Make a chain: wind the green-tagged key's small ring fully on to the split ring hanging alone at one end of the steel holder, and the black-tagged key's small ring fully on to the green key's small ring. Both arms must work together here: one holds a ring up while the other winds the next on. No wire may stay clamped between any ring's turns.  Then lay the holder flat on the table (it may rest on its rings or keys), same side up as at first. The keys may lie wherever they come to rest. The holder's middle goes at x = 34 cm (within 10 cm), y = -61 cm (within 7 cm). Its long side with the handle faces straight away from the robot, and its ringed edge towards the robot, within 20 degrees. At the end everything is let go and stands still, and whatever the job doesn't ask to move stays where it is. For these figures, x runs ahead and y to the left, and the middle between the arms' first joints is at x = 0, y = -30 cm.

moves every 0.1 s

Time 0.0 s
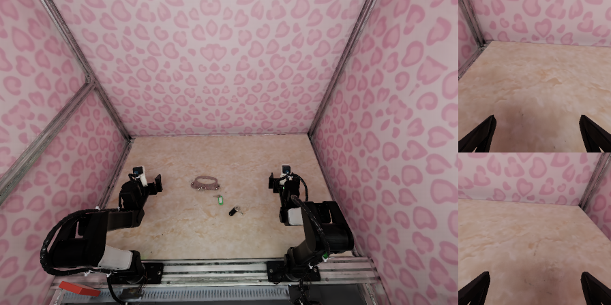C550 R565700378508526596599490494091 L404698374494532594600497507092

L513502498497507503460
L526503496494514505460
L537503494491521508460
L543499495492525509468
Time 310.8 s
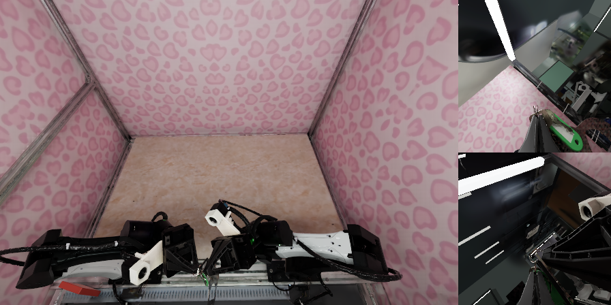C550 R490614262440444443426567512001 L484611266562444444501571430002

R498501501 L499499498
R498501501 L499499498
R498501501 L499499498
R498501501 L499499498
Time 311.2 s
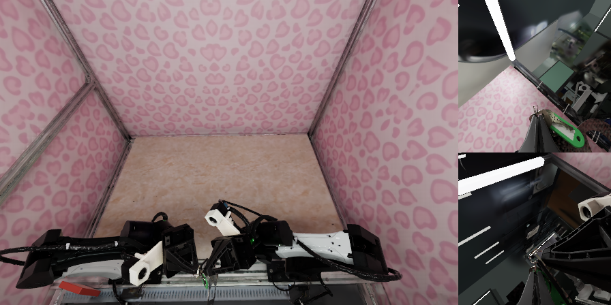C550 R490614262440444443426567511001 L484611266562444445501571430002

R498501501
R498502501
R498502501
R498502501
R498502500
R498502500
R498500499500500500499 L498497497500501498500
R498498498500499501499 L498495494500502497500
R499496496 L497492492501503496500
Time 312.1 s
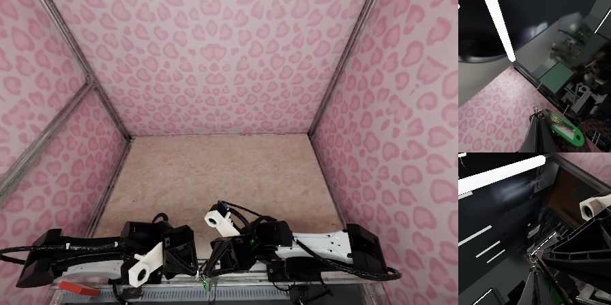C550 R490613261442444442426566510001 L484610265561443444501571429002

R499495496500499502499 L496490491501503495500
R499497498 L496492494501502496500
L496494496501501496500
R498500502 L496496498501501496500
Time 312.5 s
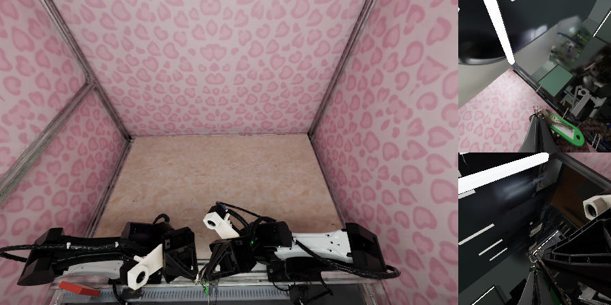C550 R490612260443443441425565509001 L485609264559443443500571429002

R498501502 L496496498501500496500
R498501502 L495496498501500496500
R498501502 L495496498501500497500
R498501502 L496496498501500497500
R498501502 L496496498501500497500
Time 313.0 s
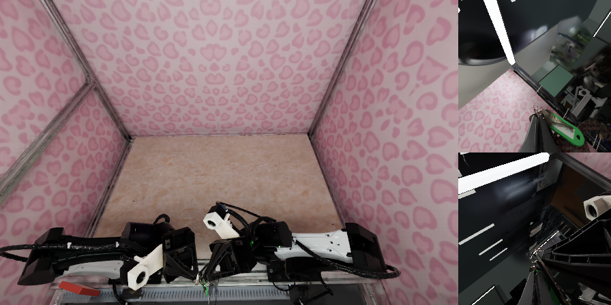C550 R490612260444443440425565509001 L485609263559442443501571429002

R498502503495498495499 L496498500
R499502504491494491499 L497500502501500499500
R499503505487490486499 L498502503501499500500
R499504506485488483499 L499503504500499501500
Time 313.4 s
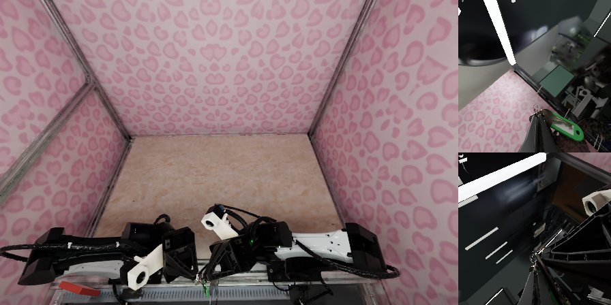C550 R490612260443442441429570500001 L485609264559442443501571429002

R499504506488491487499 L499503504
R499505505492495491499 L499503504
R498505504496498494499 L499504503
R499505504498499495499 L499504502
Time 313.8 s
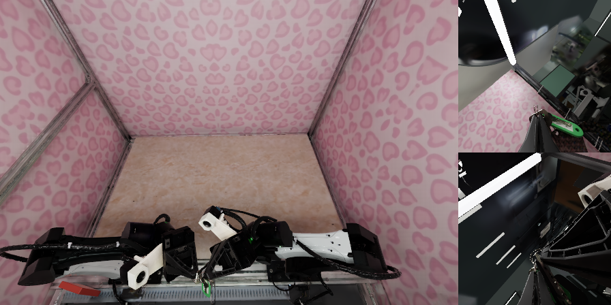C550 R491611260443442442434575490001 L485609264559442444502571429002

R498506503498500496499 L499504502
R499506503499500497499 L499504502
R498506503499500497499 L499504502
R498506503 L499504501
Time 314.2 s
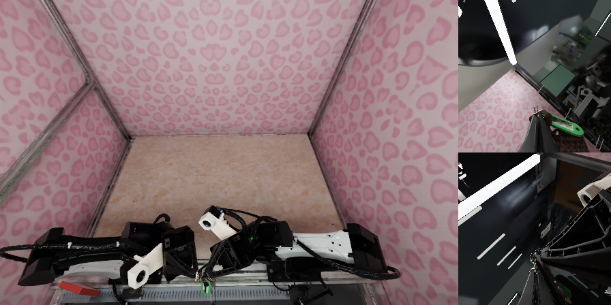C550 R491611260443442442435575489001 L485609264559442444503571429002

R499506502 L499504500
R499506502 L500504499
R499505501 L500503499
R499504500 L500502499
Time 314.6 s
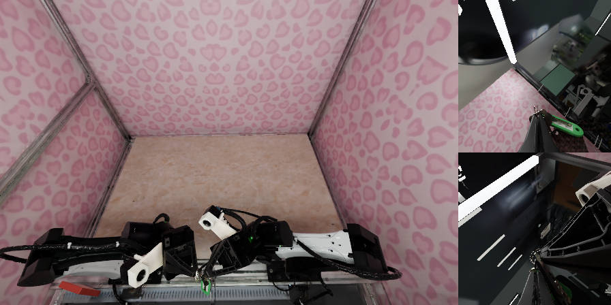C550 R491612261442442443436576489001 L484609265559442444502570429002

R499503500
R499503500
R499503500
R499503500
R499503500 L501501499501500501509
R499502500 L500501499501500500509
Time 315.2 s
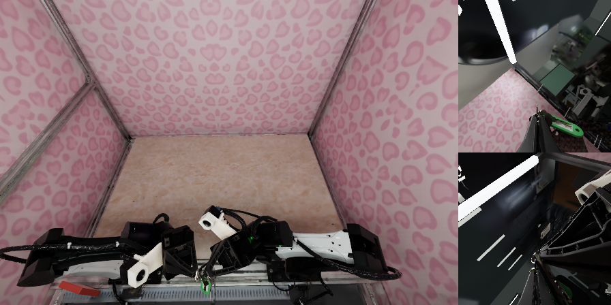C550 R490613261441443443437577489001 L483609265559442444503571429006

R499502500 L501501499501500501507
R504495498501500503499 L507505501500500503500
R510489495502499506499 L513509503499500506500
R513486495502499508499 L515511504498499507500
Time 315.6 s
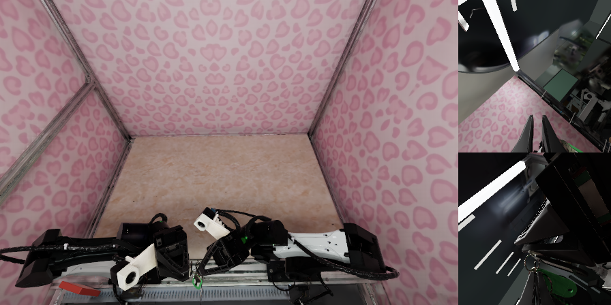C550 R486617262436447444444582488001 L480606264555439442506572431010

R512487496502500508499 L514510503498499507500
R511487497502500507499 L512510503498499507500
R509488499501501507499 L509508503499499505500
R508489500501501506499 L508507503499499504500
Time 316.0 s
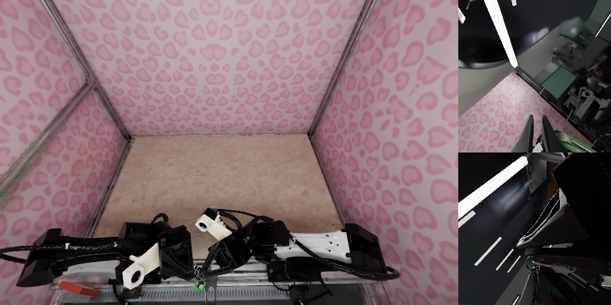C550 R488616261438447442442580489001 L483608264558441444504571430010

R505490501500502505499 L506506502
R503492502499502504499 L502503500
R502492502499502504499 L500503498
R502492502499502503499 L500503498
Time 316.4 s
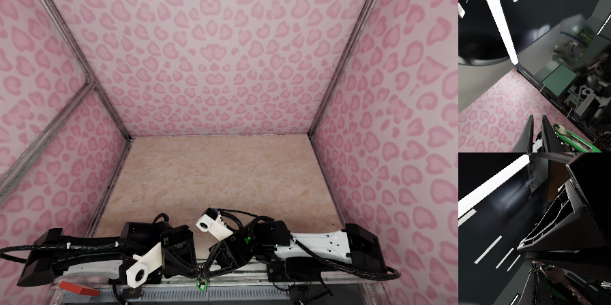C550 R489616261439447441441580489001 L484608265559441445504570429010

R502492502499502503499 L499503498
R502493502499501503499 L499503498
R502493502499501503499 L499503498
R502493502499501503499 L499503498
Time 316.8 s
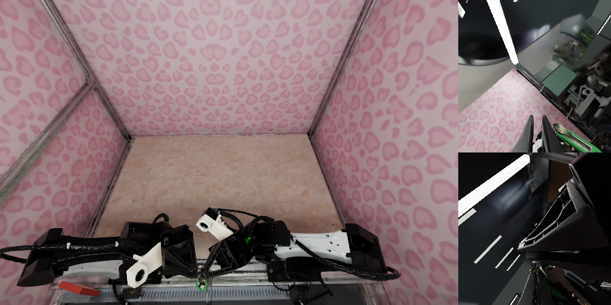C550 R489615261439447441440580489001 L484608265559441445504570429010

R502493502499501503499 L499503498
R501494502 L499503498
R501495503 L499503498
R500496503 L499503497
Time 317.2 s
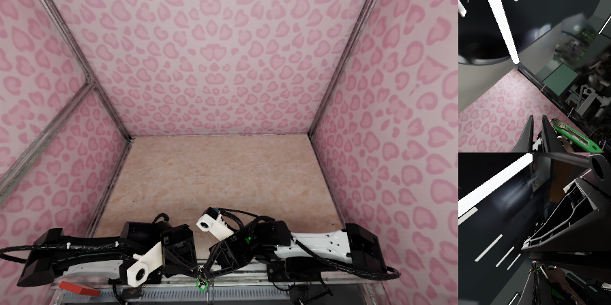C550 R489614261440445441439578489001 L484608266560441446505570429010

R500498503 L499503497
R499499502 L499503497
R499499502 L499503497
R499499502 L499503497
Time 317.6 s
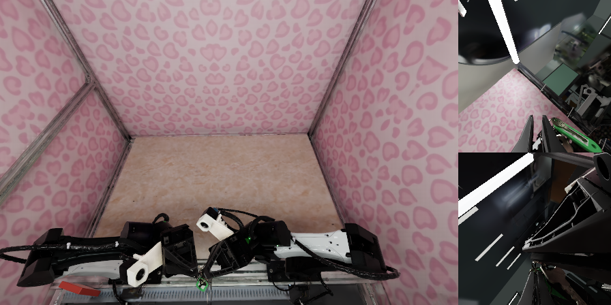C550 R489614261441445441438578489001 L484608266560441446505570429010

R499499502 L499503497
R499499502 L499503497
L499502497
L499503496
L499503496
L499503496
L499503496502502501500
L497499497502502501500
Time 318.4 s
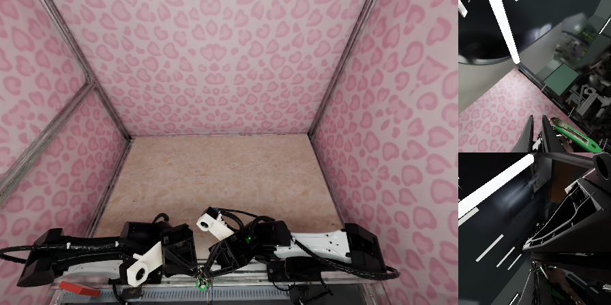C550 R489614261441445442438578489001 L484608266560440446505570428010

L494495497502502501500
L492491497502503501500
L490488497502503501500
R501502498 L488490497502504500506
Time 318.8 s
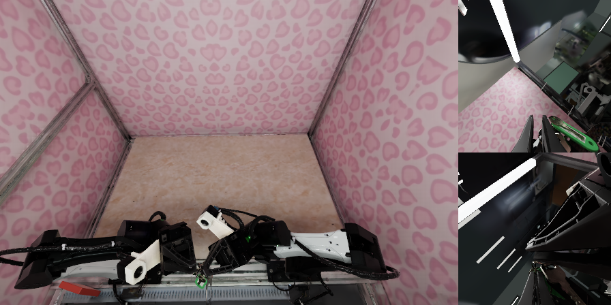C550 R489612262441442445436576489001 L483608266561443445503571429011

R501505497 L486492498501504500506
R499512493503497496499 L484489501500502497500
R499514491504496494499 L481486504499500494500
R499515490505495494499 L479484505499499493500
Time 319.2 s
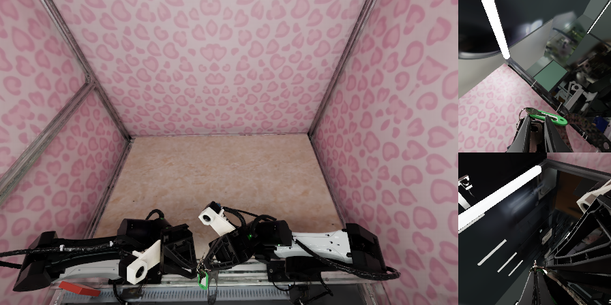C550 R489610264440439447434575488001 L483611266563449442494572430016

R498515491505495495499 L476481505499498491500
R498515491505496495499 L477479503499498489500
R497514493504496495499 L480478501499498489500
R497510495502498497499 L482477501499498489500
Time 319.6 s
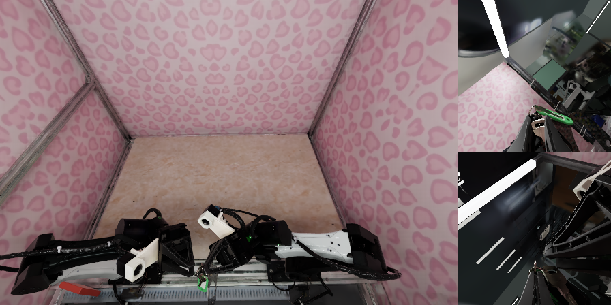C550 R489613262440443444438577489001 L482612266564449442493571430016

R499505497 L482477501499498488500
R499502499 L482477501499498488500
L482477501499498488500
L484478501499498489500
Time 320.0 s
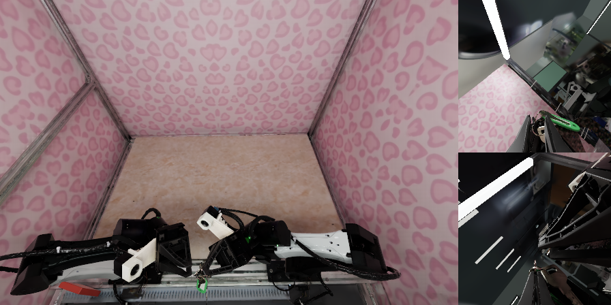C550 R489614262439445443439578489001 L480611266562448441494571430016

L487481502499498490500
R501498500 L492485503499498493500
R501498500 L496490503499498496500
R501498500 L499493502
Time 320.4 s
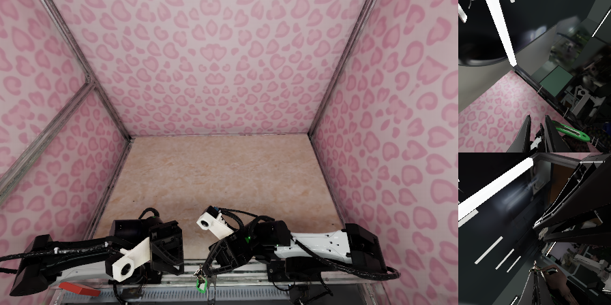C550 R489614262439445443439578489001 L477607267559443443501571430016

R501498500 L501497501
R501498500
R501498500 L502501500
R501498500 L502502500
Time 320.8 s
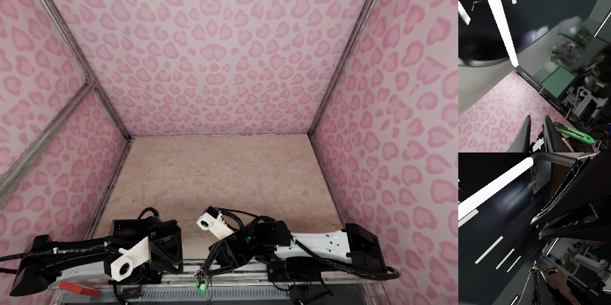C550 R489614261440445443438578489001 L477606267559442443502571429016

L502502500
L502502500
hold
hold
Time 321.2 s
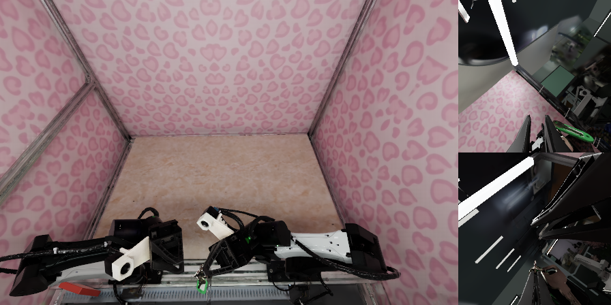C550 R489614261440444443438578489001 L477606267559443444501571429016

hold
hold
hold
hold
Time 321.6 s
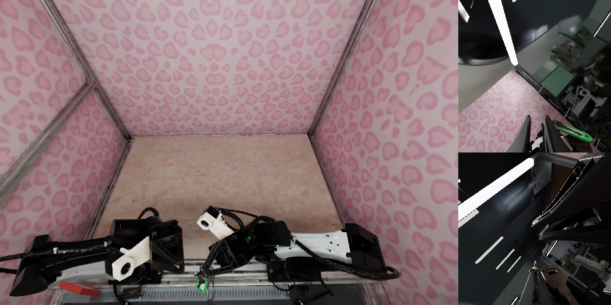C550 R489614262440444443438578489001 L478606267559443444501571429016

hold
hold
hold
hold
hold
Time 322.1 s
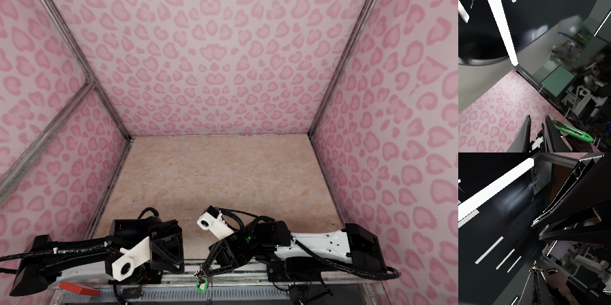C550 R489614262440444443438578489001 L478606267559443444501571429016

hold
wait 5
R503504508507505497499 L495505506500497505500
R505507516513510495499 L491510514501493510500
R507511521518514493499 L486514519501491514500
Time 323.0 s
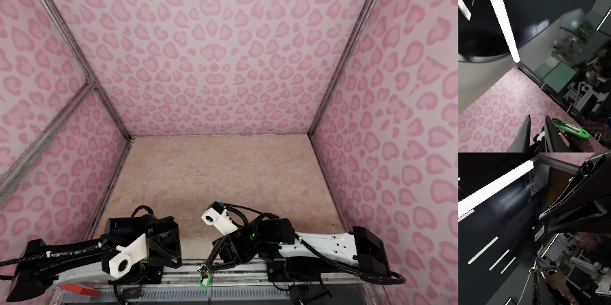C550 R491613265436447445437578499001 L475605270564445447504572431016

R504517522520515490499 L487521520501491518500
R499523521521514487499 L494529521498492522500
R497525522521514485499 L498533522496493525500
R498524522521514485499 L497534522495494525500
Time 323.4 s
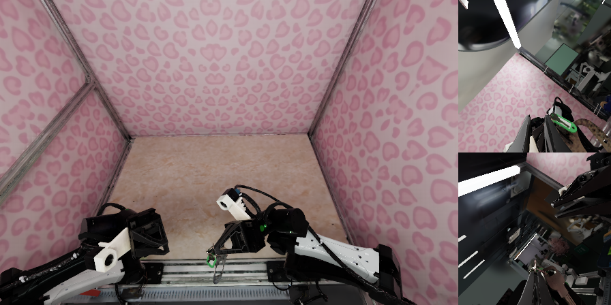C550 R493616272424460449443579523001 L468607275575453454507575434016

R500524522521513485499 L497534523495494526500
R502525523520513485499 L494532522495494525500
R503526524520513485499 L492530519495494524500
R507526524519513486499 L489526517496495522500
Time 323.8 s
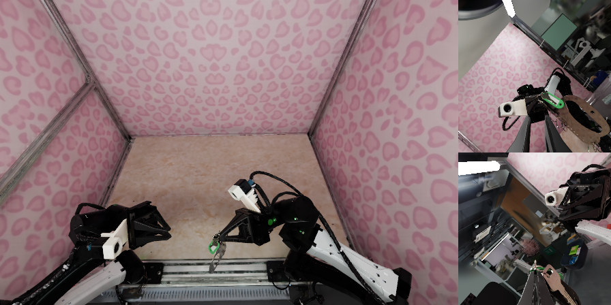C550 R496619281411479459458574553001 L465615285590471468500575434016

R508527526519513486499 L488523515496495521500
R512527526518513485499 L488523515494495519500
R515526526517513485499 L488523514493495517500
R520526526514512482499 L488523514489493513500
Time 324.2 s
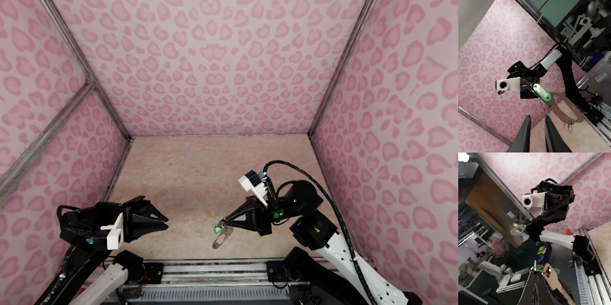C550 R499624293403497477480564574001 L461620293597486480496573432016

R523527526510512480499 L488522516486492510500
R526528527507512479499 L488521516484491507500
R526532526503511479499 L489523518482491505500
R519529513499505484499 L492518512486494503500
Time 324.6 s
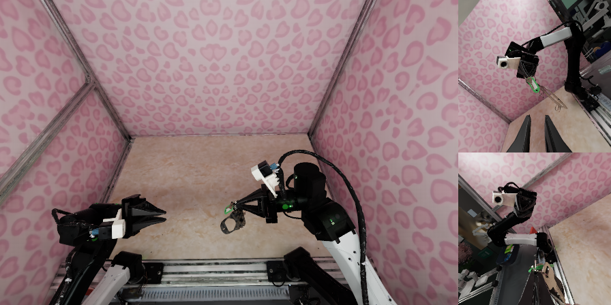C550 R507628306401517500510555583001 L457625299599490494501563423016

R520526511499504486499 L492515510488494503500
R523522513500506486499 L492515511488492503500
R521513512501506489499 L493514510489493503500
R521514514501506489499 L493517513487493502500
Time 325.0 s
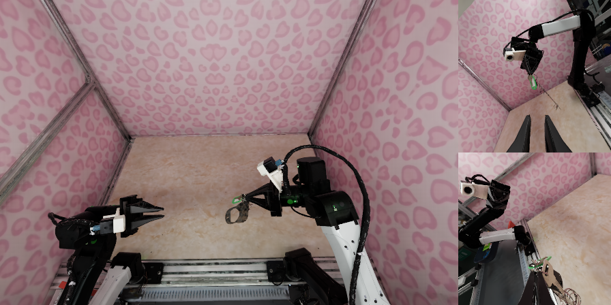C550 R514633313405530512526549583001 L455627302600492503507558419016

R522515515501507489499 L492520518486491502500
R519511514501507491499 L493518516488492502500
R520511517501508491499 L493520516487492502500
R522511519502509490499 L492520517487491503500
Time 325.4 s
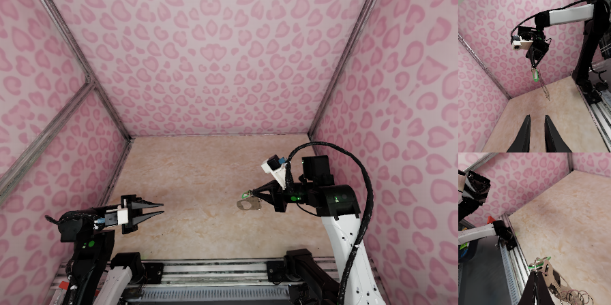C550 R520638319412542522540540582001 L452631306599494513514549414016

R519508517501508492499 L493516515489492502500
R521509519502509492499 L492517515489491502500
R522510521502511491499 L491521518487490502500
R519507518502509493499 L492517516489490502500
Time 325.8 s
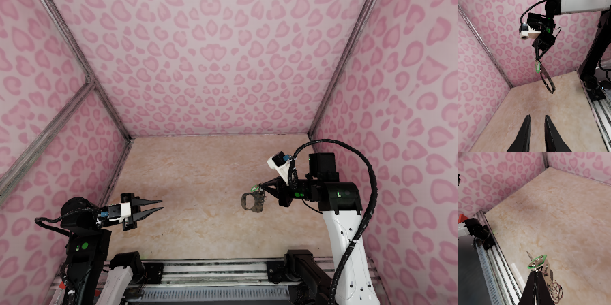C550 R529642328423552537557528577001 L449634311597498524523541411016

R521508522503510492499 L491518518489489502500
R525508526504512491499 L491521520487488502500
R521506523504510493499 L492518518489490502500
R524508524501512493499 L491517518489490502500
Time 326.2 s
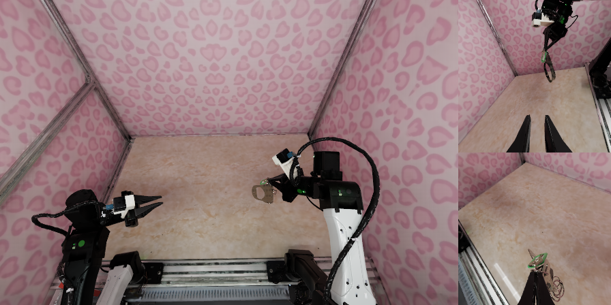C550 R537644334436559549569517570001 L447638317594503535532532411016

R526510525499513493499 L490517519489489502500
R523510522497512496499 L491514515491490502500
R525510522495514496499 L491514516491490502500
R529511523493516497499 L490514517491489502500
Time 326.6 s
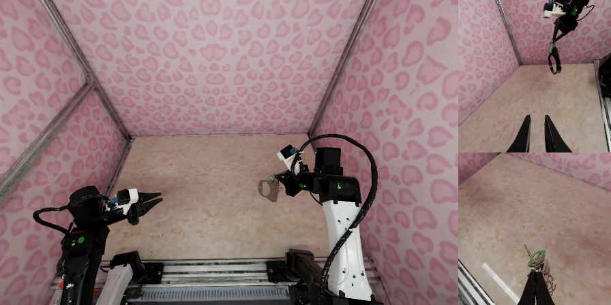C550 R546649341449566555579511560001 L444643321589509544541523412016

R524508519493514498499 L492511515492491502500
R527506519493516498499 L491512516491490502500
R530506520493517498499 L490512518491489502500
R526504517494515499499 L491510515492491502500
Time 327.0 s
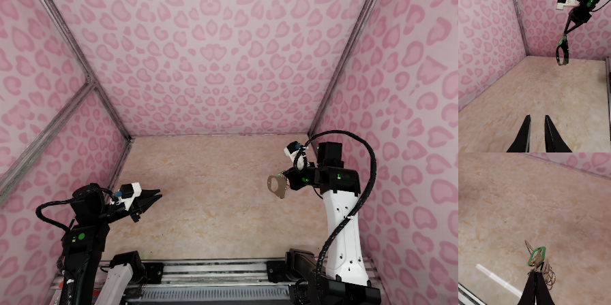C550 R555653347464574557589509545001 L441646326584515552550517415016

R528507518493517499499 L491511516491490502500
R531508519492518498499 L490511517490489502500
R527505517494516499499 L492510515492490501500
R529507517494517498499 L492510515491490501500
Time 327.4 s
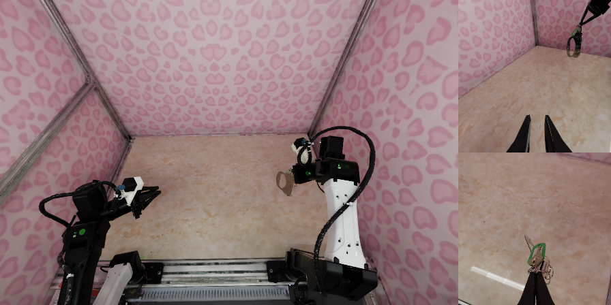C550 R564656352478581555595506530001 L438650331577522560559511420016

R527507515494516498499 L493509514492490501500
R527505516495516499499 L492509514492491501500
R520502513497512500499 L494505510494493500500
R516502510497511501499 L496503509496494500500
